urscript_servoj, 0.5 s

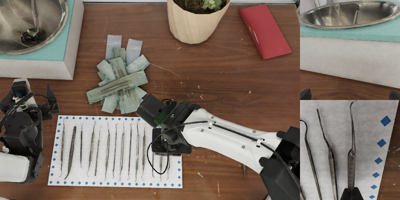R joints 50 101 64 -48 -1 52, 198 -68 31, 0 2 -100, -4 -100 -2, 6. L joints -5 92 10 70 -18 2, 354 327 96, 95 22 -21, 20 -97 -10, 92. Camera -2 -1 850, 40 -1 -92, -1 -100 1
servoj([0.8711, 1.7678, 1.1111, -0.8393, -0.0204, 0.9149]) # right
rq_move(238) # right
servoj([-0.0942, 1.6066, 0.1688, 1.2286, -0.3087, 0.0292]) # left
rq_move(0) # left

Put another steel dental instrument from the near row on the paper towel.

servoj([0.8835, 1.7924, 1.1114, -0.8344, -0.0144, 0.9237]) # right
rq_move(255) # right
